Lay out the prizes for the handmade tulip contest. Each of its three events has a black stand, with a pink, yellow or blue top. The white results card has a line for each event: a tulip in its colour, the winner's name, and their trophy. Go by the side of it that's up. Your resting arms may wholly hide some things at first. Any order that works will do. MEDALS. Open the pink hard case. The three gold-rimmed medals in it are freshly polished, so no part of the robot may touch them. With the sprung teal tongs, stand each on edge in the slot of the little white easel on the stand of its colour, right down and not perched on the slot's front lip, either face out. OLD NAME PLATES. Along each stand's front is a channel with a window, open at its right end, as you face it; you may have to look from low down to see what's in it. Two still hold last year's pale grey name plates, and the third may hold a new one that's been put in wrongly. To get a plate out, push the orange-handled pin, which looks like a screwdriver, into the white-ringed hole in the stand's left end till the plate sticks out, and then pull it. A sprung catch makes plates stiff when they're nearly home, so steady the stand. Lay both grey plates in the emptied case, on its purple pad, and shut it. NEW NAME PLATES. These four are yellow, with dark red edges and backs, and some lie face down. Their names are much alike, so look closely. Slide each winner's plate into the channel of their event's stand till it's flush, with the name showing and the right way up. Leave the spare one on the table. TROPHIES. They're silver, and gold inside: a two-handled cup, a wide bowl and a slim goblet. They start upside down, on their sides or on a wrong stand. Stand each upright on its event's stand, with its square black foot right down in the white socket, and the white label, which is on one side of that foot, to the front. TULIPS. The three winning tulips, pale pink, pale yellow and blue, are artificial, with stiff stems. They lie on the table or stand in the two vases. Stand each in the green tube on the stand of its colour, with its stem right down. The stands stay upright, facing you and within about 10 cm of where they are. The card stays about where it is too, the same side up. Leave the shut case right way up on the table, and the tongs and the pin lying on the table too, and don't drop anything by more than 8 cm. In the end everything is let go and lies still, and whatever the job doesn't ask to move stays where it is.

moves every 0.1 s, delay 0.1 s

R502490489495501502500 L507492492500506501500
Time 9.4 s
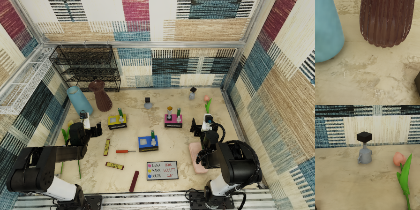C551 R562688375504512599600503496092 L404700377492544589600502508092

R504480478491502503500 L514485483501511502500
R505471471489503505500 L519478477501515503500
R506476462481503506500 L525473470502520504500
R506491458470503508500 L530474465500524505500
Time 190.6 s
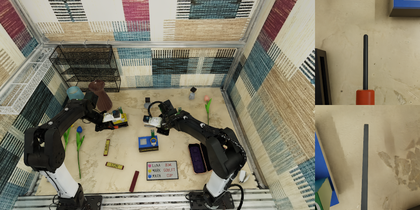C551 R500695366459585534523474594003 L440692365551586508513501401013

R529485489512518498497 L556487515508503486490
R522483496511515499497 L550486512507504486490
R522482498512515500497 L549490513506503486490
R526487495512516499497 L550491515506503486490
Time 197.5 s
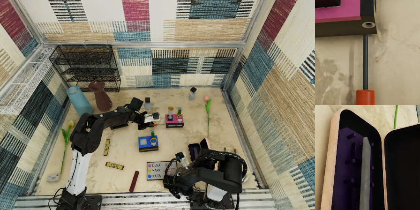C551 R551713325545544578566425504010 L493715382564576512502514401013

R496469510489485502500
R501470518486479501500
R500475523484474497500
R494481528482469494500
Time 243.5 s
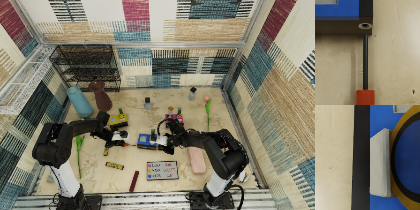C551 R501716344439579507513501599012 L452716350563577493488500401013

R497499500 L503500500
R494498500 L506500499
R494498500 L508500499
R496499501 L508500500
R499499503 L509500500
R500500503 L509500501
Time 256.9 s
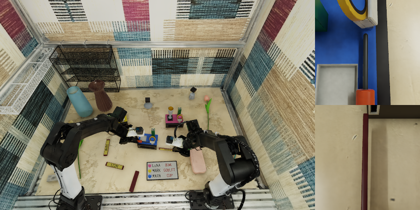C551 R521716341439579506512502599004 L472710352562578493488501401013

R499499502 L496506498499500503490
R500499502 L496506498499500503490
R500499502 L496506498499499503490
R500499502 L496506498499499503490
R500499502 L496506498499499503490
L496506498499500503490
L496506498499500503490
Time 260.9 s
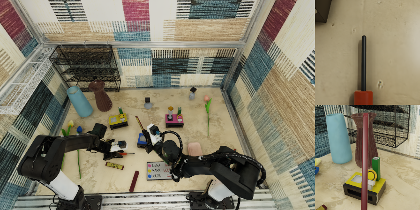C551 R482670348434501575575508566003 L450719337563578502503500400027

R507477505504506511497
R506481504503506509497
R505485503502504508497
R503490502502503505497
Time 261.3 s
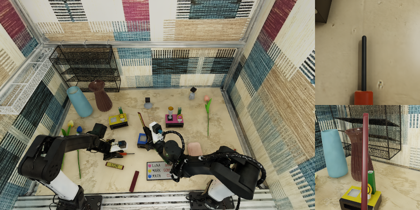C551 R484665349438493578577512562003 L450719337563578502503500400027

R501494500501501503497 L500484501
L500470501
R498502499 L501455503500497496514
R498502499 L505441504501495492514
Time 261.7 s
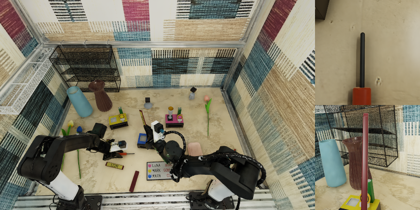C551 R485662350440490579578514561003 L450718336561579501503498400031

R498503500 L507438505501493489508
R499503500 L509437503498492486500
R499504500 L512437502496491483500
R499504500 L514433501496491482500
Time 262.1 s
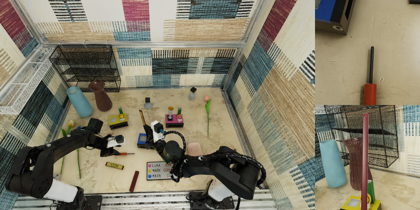C551 R485662350440489579578514561003 L449706338563577506510500401041

R499504500 L513445500498493484500
R499503500 L514443500498493483500
R499503500 L515441500498493482500
R500503500 L517432502498492481500
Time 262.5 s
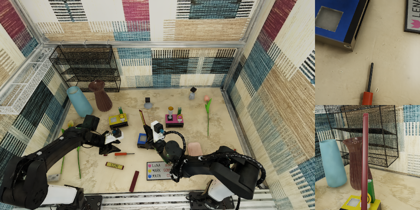C551 R485662350440490579578514561003 L451695338568573509519495402041

R500503500 L515440503501494483500
R500502500 L516439501500494483500
L517439499499493482500
L518430500499492481500
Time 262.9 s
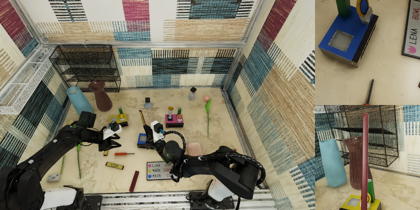C551 R485663350440490579578514561003 L453683340573566516529490405041

L516438500501495483500
L518437500501494482500
L519437499500493481500
L520433500502492480500
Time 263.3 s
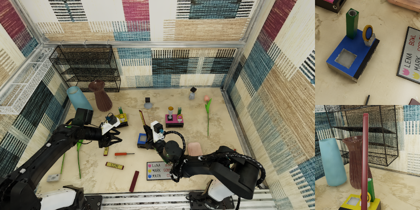C551 R485663350440490579578514561003 L456674341577561521537485408041

L521425503504490478500
L522423505504489476500
L518433504504491479500
L517436506504489479500
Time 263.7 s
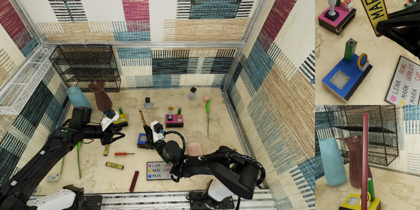C551 R485663350440491579578514561003 L462661342582549529545475415041

L517438507504487479500
L518443506504484477500
L517450506504483475500
L513465506502481475500
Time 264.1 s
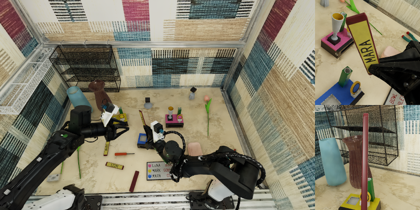C551 R485663350440491579578514561003 L467653343583539539552467421041

L511472509503480474500
L507476508505483477500
L503473508507487479500
L500468507509490482500
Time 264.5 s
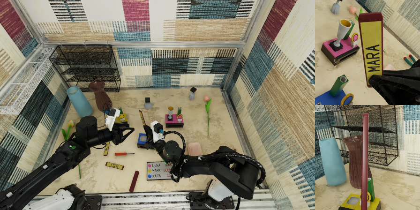C551 R485663350440491579578514561003 L471658344580531551560454434041

L500465504510493484500
L502467500510496486500
L502470499510497487500
L502472498509497487500
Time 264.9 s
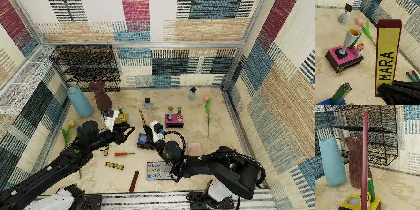C551 R485663350440491579578514561003 L471659346577525559562450440041

L502473498509498488500
L502470497509499490500
L501467498509500491500
L502467497509501492500
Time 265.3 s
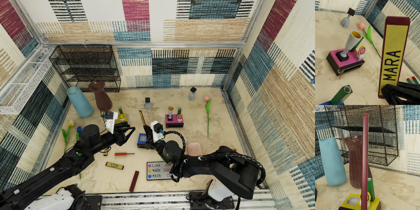C551 R485663350440491579578514561003 L471661347575522562563447443041

L502469496509502492500
L502470496509503493500
L502471495508503493500
L502474495507503494500
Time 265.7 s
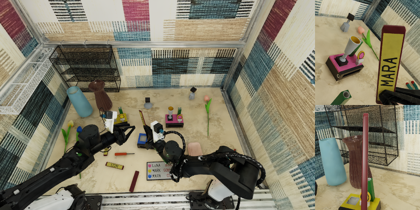C551 R485663350440491579578514561003 L471658347575518564562447442041

L502480496505503496500
L502488497503502498500
L502493499
L501495500
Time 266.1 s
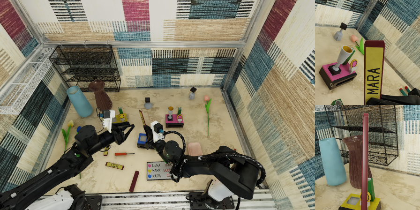C551 R485663350440491579578514561003 L471654346576513563559448439041

L501495500
L500496500
L500498500
hold
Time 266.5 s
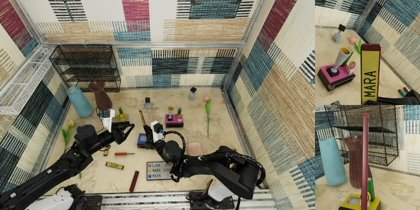C551 R485663350440491579578514561003 L471652346577511563559448438041

hold
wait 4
L500502500
hold
hold
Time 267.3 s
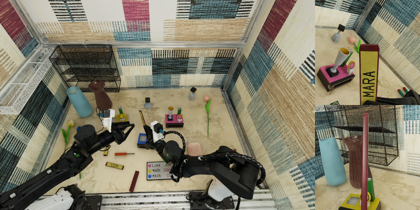C551 R485663350440491579578514561003 L472652346577512563559448438041

hold
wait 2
L510503506
L518505510
L518505511
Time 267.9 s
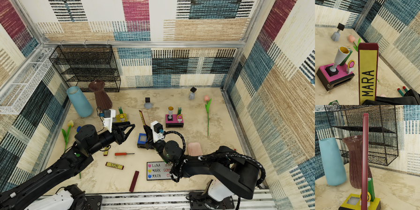C551 R485663350440491579578514561003 L473653346577513562558448438041

L515503512
L513498512503498498500
L511495511504499498500
L510496511503499498500
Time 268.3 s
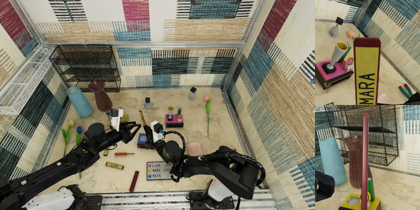C551 R485663350440491579578514561003 L479657348578515561559448438041

L508495511503498498500
L509495511503499498500
L506496508503499498500
L505497508502499498500
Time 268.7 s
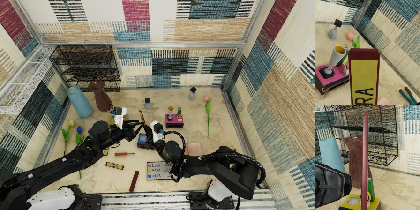C551 R485663350440491579578514561003 L482656351578515561559448438041

L506498507502499498500
L508498509
L508499509
L505498507
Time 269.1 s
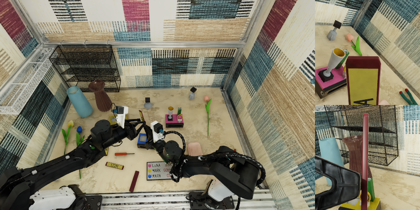C551 R485663350440491579578514561003 L483656352578514561558448438041

L502497505
L501497504
L501498503
L501498503
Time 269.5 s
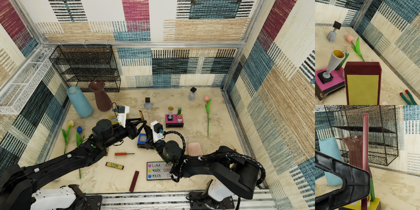C551 R485663350440491579578514561003 L484656353578514561558448437041

L501498503
L501499503501499499460
L500500502500499499460
L500500501500500499481
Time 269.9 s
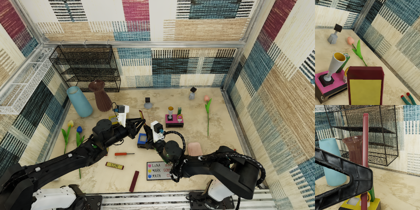C551 R485663350440490579578514561003 L484656354577513562559449438021

L501500500500500499481
L501500500500500499481
hold
hold
hold
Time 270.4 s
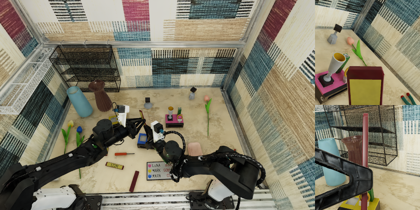C551 R485663350440491580578514561003 L484656354577512562559449437021

hold
R499500499500499500525
R499500499500499500525
R499500500500499500517
L498504500
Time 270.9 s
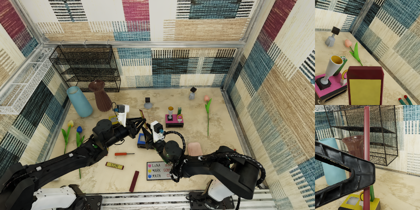C551 R485663350440491579578514561026 L485655354578510562557448437021

L498505500
L498506500
R508501492 L498506500
R515503483 L499505499
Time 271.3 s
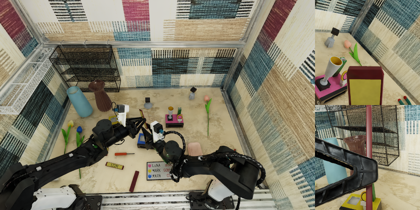C551 R484663349439491579578514562026 L485654354578510562557448437021

R521503476 L499505499
R522502475 L499505499
R516502488493500498505 L489501488504502507490
R509505499486498495505 L479498477509505512490
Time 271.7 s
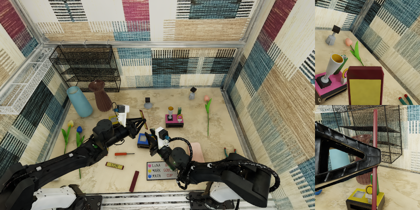C551 R490663340437490577575515564028 L485656353577512562559449437021

R504507505486498494500 L480496477509505511490
R499512508481495492500 L480497477511506514490
R496518509477492490500 L482506478512507518490
R496516508474491490500 L482514478512508521490
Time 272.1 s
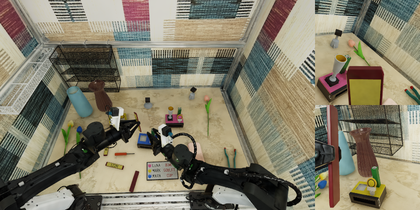C551 R492661342435500576574520564031 L478652347578512562561462431021

R496513505473489490500 L483514480514509522490
R496516502471488490500 L488517484514509523490
R497519501470488489500 L492520487514510523490
R498519499470488490500 L495522492515510523490
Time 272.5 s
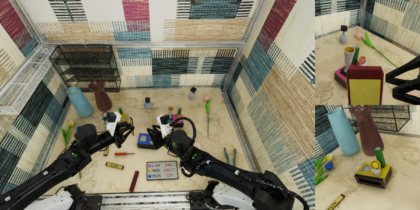C551 R492661346430520568571530564031 L472653342578519559562485423021

R498519498470487490500 L497521495515510522490
R498519498470487490500 L499521499516509522490
R499517497470487490500 L501522502516509522490
R499514496470488491500 L504523505516509522490
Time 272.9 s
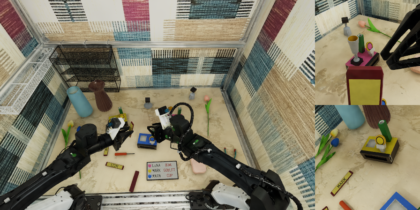C551 R491663348426542553567541562031 L471659342578527557556510418021

R500513495471488491500 L505522508517509521490
R501513494471488491500 L506520510518509520490
R502513494471487491500 L507518512519509520490
R503511493471487492500 L508515514520508519490
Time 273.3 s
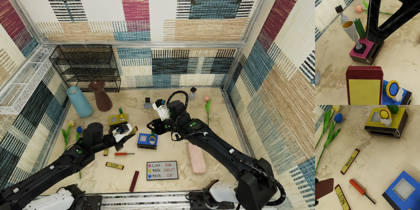C551 R491664351426560530565554554031 L472669344575538554542535416021

R504510492471487492500 L510512515521508518490
R505509490471487492500 L510509516522508517490
R505508489471487492500 L510507516522508516490
R505508487477490494500 L508500513518506511490
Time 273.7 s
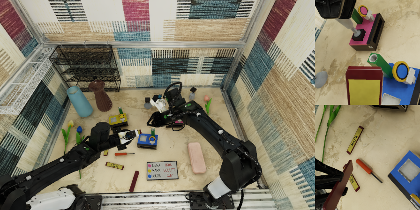C551 R491665353428569506564562546031 L474678347571545554526554420021

R506507486479491495500 L507498512517505510490
R507506486480492495500 L507497510516505509490
R505502492481492496500 L508499510515505508490
R505504492484494497500 L507498509511504506490
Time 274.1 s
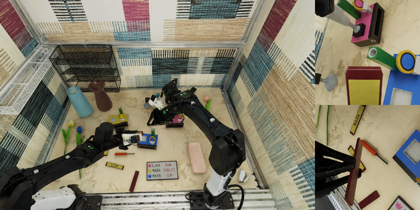C551 R491666352431572492564566541031 L475681349569547556516565426021

R505504490488495498500 L505497508511503505490
R505503489491497498500 L505497506510503505490
R503500492494498500500 L505499506511504506490
R502501495495498500500 L505502505510504507490
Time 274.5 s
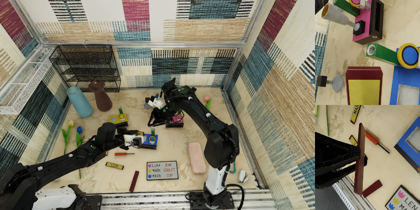C551 R492666351433573483564567537031 L475682351567547557507573432021

R501501496495498500500 L504502504509503506490
R501502498496499500500 L504500503506502503490
L503498503504501501490
L503498502
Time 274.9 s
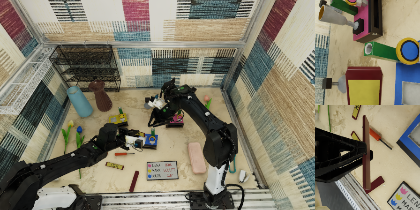C551 R492667350434572480563569536031 L475683351565548559501577436021

L503498502
L503498502
L503498501
L503498501
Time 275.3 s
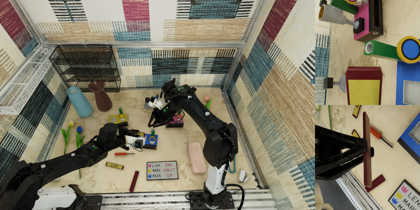C551 R492667350433572479563569535031 L475684352565548559500577437021

L503497501
L502498500
hold
hold
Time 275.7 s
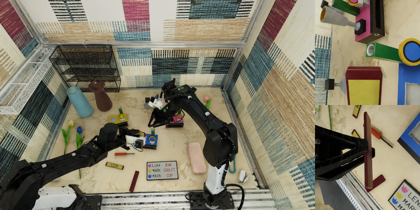C551 R492667350433572479563569535031 L476683352566547559501578437021

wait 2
R495505497506496497500
R490510494512492493500
R487515492518490490500
R485518490521488488500
R489517493520490489500
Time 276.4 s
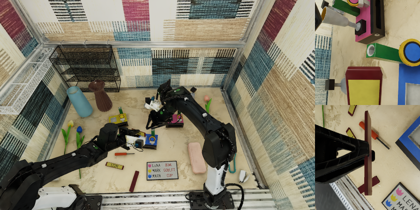C551 R489670348439576480564563544031 L476683352566547559501578437021

R492511499520493492500
R497504503516496495500
R497501503513498498500
R496500503510499499500
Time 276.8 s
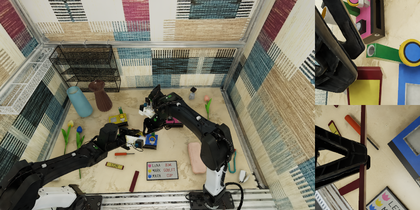C551 R486676346447583484564552556031 L476683352566547559501578437021

R495501501508500500500
R496498501507500500500
R496498501506500500500
R496498501505501500500
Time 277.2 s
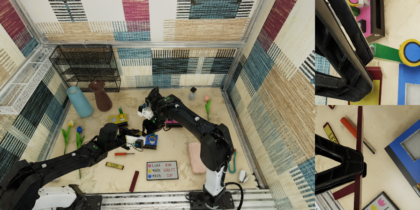C551 R485679346448584486564550558031 L476683352566547559501578437021

R495500499505501500500
R495503498504501500500
R496501499504500500500
R497498501505501500500
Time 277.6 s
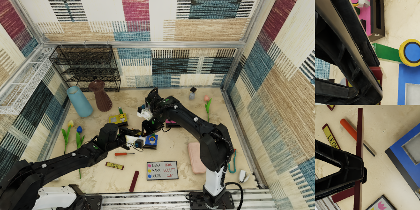C551 R483680346447584486564550559031 L476683352566547559501578437021

R498496501505501500500
R498496500504501500500
R499496500504500499500
R499495499504500499468
